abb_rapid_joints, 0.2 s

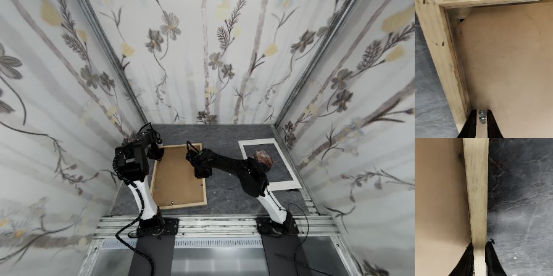R joints 56 136 113 -67 0 50, 259 77 27, -1 0 -100, 9 -100 0, 14. L joints 12 122 90 -59 2 10, 390 388 25, -2 -1 -100, 2 -100 1, 13. Camera -55 61 802, 63 -1 -77, -1 -100 1
T_ROB_R: MoveAbsJ [55.6,135.7,113.4,-67.0,-0.1,50.0], vmax, fine, tool0;
T_ROB_R: g_MoveTo 14.0;
T_ROB_L: MoveAbsJ [12.2,122.3,89.9,-58.6,1.7,10.1], vmax, fine, tool0;
T_ROB_L: g_MoveTo 13.1;

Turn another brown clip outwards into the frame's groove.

T_ROB_R: MoveAbsJ [55.5,135.6,113.1,-67.1,-0.2,49.8], vmax, fine, tool0;
T_ROB_R: g_MoveTo 0.0;
T_ROB_L: MoveAbsJ [12.3,122.2,88.8,-57.4,1.7,10.1], vmax, fine, tool0;
T_ROB_L: g_MoveTo 14.0;
